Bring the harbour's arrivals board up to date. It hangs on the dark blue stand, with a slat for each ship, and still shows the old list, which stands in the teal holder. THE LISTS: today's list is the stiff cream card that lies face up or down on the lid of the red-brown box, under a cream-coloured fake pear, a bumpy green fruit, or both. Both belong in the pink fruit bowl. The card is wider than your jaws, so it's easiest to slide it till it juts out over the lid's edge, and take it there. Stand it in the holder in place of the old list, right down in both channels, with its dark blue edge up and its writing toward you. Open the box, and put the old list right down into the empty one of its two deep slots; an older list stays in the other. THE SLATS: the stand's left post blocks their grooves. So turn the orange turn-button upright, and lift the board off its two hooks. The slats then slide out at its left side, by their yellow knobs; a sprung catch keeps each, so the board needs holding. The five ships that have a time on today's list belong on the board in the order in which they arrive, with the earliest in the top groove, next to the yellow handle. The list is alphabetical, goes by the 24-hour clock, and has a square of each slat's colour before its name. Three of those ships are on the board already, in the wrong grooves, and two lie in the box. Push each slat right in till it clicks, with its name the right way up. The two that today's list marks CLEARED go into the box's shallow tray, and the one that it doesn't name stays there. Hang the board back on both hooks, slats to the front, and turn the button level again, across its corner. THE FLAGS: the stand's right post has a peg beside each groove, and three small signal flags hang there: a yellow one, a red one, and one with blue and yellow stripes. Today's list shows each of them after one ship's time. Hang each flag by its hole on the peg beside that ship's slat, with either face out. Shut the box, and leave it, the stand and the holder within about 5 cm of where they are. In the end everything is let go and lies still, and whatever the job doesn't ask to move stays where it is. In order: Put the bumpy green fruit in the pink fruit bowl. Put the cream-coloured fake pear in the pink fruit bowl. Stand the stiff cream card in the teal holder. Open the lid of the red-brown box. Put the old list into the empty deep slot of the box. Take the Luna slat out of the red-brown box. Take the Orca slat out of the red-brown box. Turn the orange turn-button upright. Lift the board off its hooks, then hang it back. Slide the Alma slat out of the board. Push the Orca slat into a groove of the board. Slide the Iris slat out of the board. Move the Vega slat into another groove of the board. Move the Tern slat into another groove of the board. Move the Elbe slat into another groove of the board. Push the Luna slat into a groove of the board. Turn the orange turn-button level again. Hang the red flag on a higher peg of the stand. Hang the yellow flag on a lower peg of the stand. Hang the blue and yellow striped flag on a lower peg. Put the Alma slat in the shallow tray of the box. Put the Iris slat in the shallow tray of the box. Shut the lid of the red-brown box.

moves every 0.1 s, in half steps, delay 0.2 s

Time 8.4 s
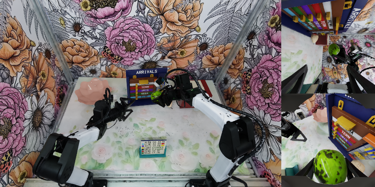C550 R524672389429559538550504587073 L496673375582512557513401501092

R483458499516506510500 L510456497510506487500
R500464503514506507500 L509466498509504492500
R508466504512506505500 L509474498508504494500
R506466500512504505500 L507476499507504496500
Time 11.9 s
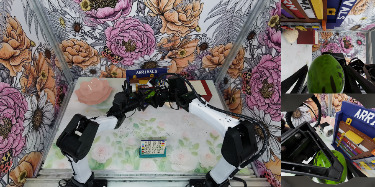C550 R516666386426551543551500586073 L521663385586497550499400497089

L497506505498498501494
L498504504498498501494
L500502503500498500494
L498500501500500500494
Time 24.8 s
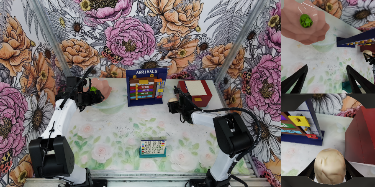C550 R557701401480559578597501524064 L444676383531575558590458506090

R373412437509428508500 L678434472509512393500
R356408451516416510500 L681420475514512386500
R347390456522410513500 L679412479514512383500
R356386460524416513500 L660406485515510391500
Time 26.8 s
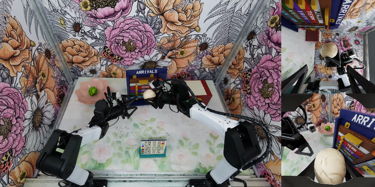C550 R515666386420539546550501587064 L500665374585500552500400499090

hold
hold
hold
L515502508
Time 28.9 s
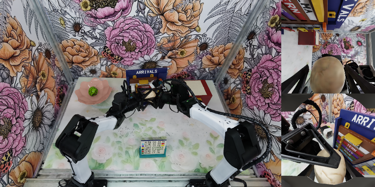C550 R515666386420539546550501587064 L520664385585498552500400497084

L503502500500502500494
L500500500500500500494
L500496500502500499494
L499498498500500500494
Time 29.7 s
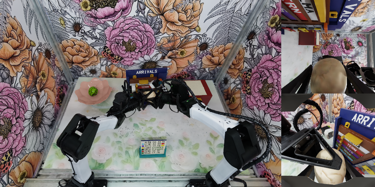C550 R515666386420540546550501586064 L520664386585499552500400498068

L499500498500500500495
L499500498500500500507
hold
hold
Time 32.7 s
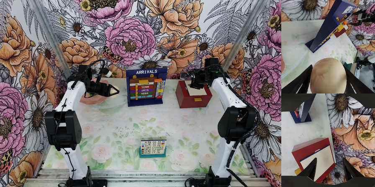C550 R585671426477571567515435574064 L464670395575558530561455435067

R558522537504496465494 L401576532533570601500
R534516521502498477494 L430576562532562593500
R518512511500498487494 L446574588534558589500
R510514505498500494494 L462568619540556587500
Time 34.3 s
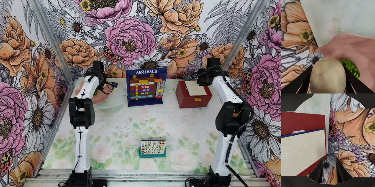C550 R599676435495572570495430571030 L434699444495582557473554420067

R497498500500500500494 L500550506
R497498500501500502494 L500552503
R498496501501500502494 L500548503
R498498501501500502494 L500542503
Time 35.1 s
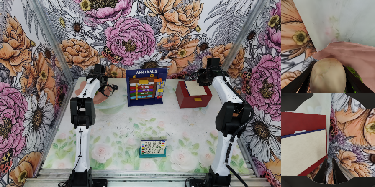C550 R599677434495572569495431572013 L434705446495581558472555421067

R498498501500500500495 L500534497494498500500
R498498501502500499495 L500526497
L500512500
hold
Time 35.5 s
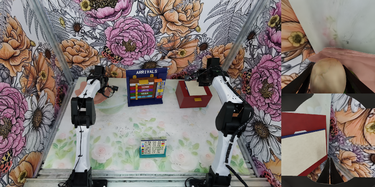C550 R599677434495572569496431572001 L434709446495582557472553420067

L501494502
L500494500
L500494500
L500494500
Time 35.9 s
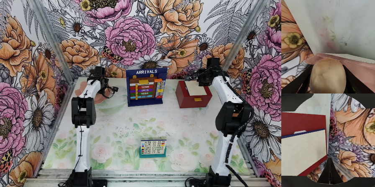C550 R599677435495572569496431572000 L434711446494583556472552419067

L500494500
L500494500
L500496500
L500496500
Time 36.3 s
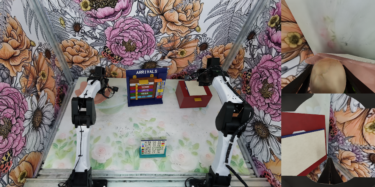C550 R599676435495572570496430571000 L434711446494583556473553419067

L500496500
R495510510497498500500 L500496500500500500514
R488520520 L500496500500500500514
R484534537493498501500 L502482496500500500509
R480550548490498501500 L504470492
R476562549487498500500 L505450485
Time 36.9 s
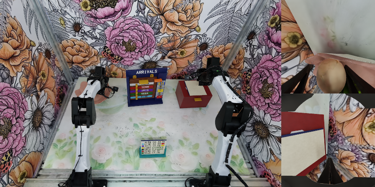C550 R599676436496571570496430571000 L434711446494583556473553419080

R474566540484498500500 L506430479
R480558522486500502500 L506410474
R487548509488500502500 L507394471
R490542495490500501500 L505394456502498493500
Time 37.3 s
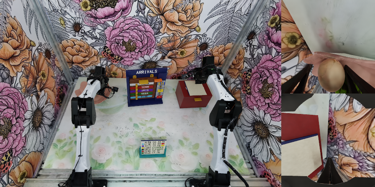C550 R597682445495573569494431572000 L434710444494584554473551418080

R492538496493500501500 L501406439495494488500
R492542496493500501500 L506422395484486475500
R493534498 L510432360475480461500
R493524501 L514432334470476452500
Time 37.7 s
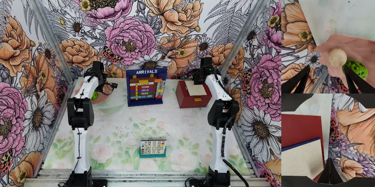C550 R596687445496575566495434575000 L435696439495583555476553418080

R491520502 L510424329469472448500
R495516497 L511424328469470445500
R495514491496500501500 L516432327466470445500
R496514480493500501500 L520448338466472448500
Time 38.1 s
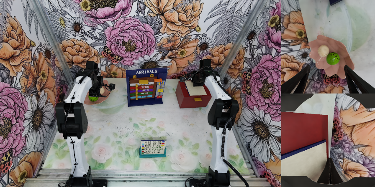C550 R596690445496576565495435576000 L435688419504589545493546411080

R497512471487500500500 L522456353469476451500
R497512463484500500500 L522470387474482460500
R499514456482500500500 L520478412478488468500
R500514448479500500500 L517486446485494479500
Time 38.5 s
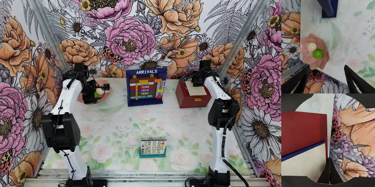C550 R597691446496574567494433574000 L436677394519591536518532407080

R499516443476500499500 L516492463489498483500
R499518443474500501500 L512494474492500488500
R500520445476500499500 L510492478495500491500
R502522443474500501500 L507492481496500493500
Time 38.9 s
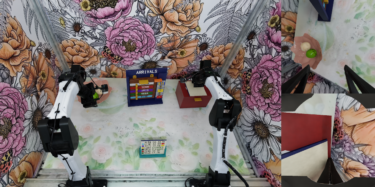C550 R597690443496576565495435576000 L437676387525592531524525406080

R501522439473500499500 L507492481496500493500
R501524439473500499500 L504492483498502494500
R499524438473500499500 L504492489
R501524439473498499500 L502496493
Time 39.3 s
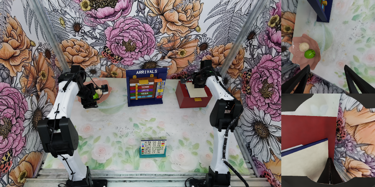C550 R596689439496579562495438579000 L438676386527591530525523406080

R500524442473498499500
R500524450476498499500
R499524456479498500500
R497518471482498500500
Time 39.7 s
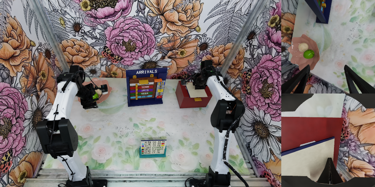C550 R596689435496582558495442581000 L438675384529591529526522406080

R493512482483498499500
R494504492483498499500
R496500508489498499500
R498494507494498500500
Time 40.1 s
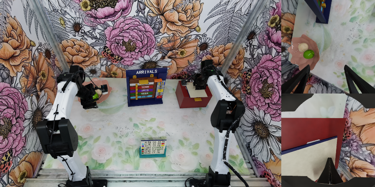C550 R597688433496584555495445583000 L438675384529591529525522406080

R497490500497498500500
R499484496500498500500
R498472501506498500500
R498476501
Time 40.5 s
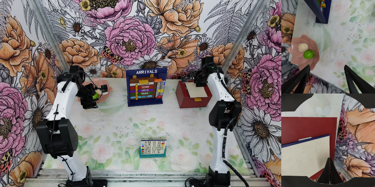C550 R597685436497583556495444583000 L438675384529591529525522406080

R497476500
R497478500
R497478500
R497478500
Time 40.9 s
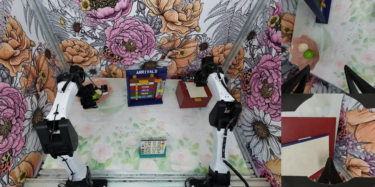C550 R597684436497583556495444583000 L438675384529591529525522406080

R496478498
R496478498
R497480497
R499480498
R499484498
R497492500
hold
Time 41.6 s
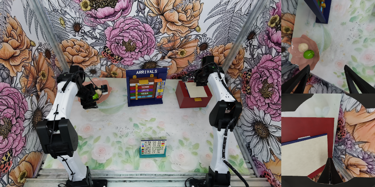C550 R597682436497582557494443582000 L438675384529591529525522406080

R499504498
R499506498
R500504500
R500506500
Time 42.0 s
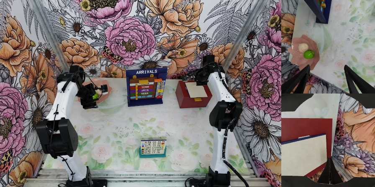C550 R596681436496582558494442581000 L438675385529591529525522406080

R500504500
R500504500
R500504500
R500504500
R500504500
R498510513503500500500
R494516526506500500500
R492526541510500502500
R491538555513500502500
R490552547510500502500
R490564537
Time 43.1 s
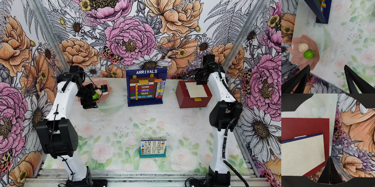C550 R596680438496579561494439579000 L438675385529591529525523406080

R490564522
R490562516
R491560511
R491554508
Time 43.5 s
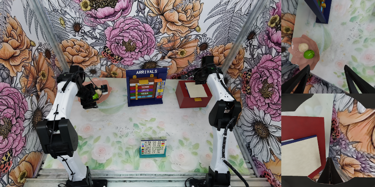C550 R596683442496576564494435576000 L438675385529591529525523406080

R490554506
R491550505
R493540501
R493536495494502502500
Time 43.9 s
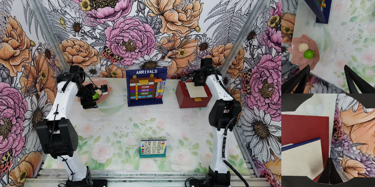C550 R596687442496577564494436577000 L438675385529591529525523406080

R494530490494502502500
R497518487494502502500
R497520479491502502500
R498520473487502500500
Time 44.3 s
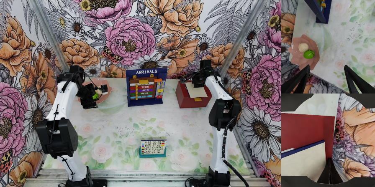C550 R596690442496577563494437577000 L438675385529591529525523406080

R499520464484502500500
R500520460483502501500
R499522456482502500500
R500522453479502500500
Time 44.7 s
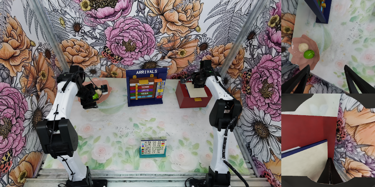C550 R596690440496579562494438578000 L438675385529591529525523406080

R501524452479502500500
R503526451479502500500
R504526449477502498500
R504528452477502498500
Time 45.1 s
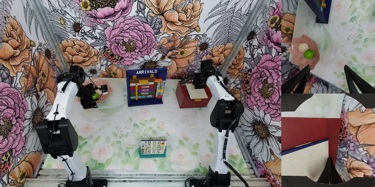C550 R596689436496581558494442581000 L438675385529591529525523406080

R505526462482502497500
R504526471485502497500
R501520483487500498500
R499514496487500498500
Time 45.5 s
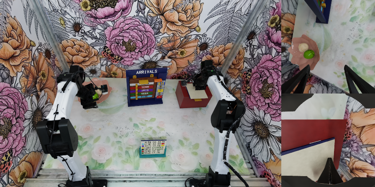C550 R596689432495584554494445584000 L438675385529591529525523406080

R500506506490500498500
R500506518493500498500
R500512513493502498500
R500516506494502500500
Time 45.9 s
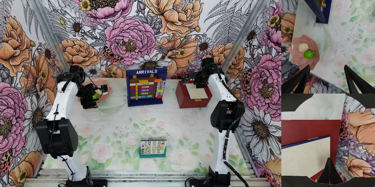C550 R596685433495584555494445583000 L438675385529591529525523406080

R501512502497502500500
R501502504502502499500
R501504504
R501504504
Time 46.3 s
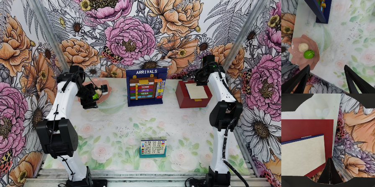C550 R596681435495582557494443582000 L438675385529591529525523406080

R501504504
R500506503
R500506503
R500506503
R501506502
R500508500
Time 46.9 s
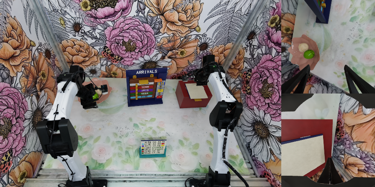C550 R596681435495582558494442581000 L438675385529591529525523406080

R500506500
hold
hold
hold
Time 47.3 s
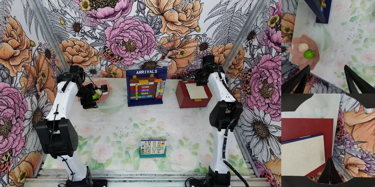C550 R596682435496582557494443582000 L438675385529591529525523406080

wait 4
R501484489
R503470479503500500500
R508452457506500500540
R511432438510500502540
R523428412523500502524
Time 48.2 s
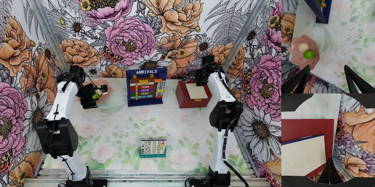C550 R596681434496582557494443582008 L438675385529591529525523406080

R534432395534498503500
R547452373539498503500
R558452377549498503500
R553460395557496502500
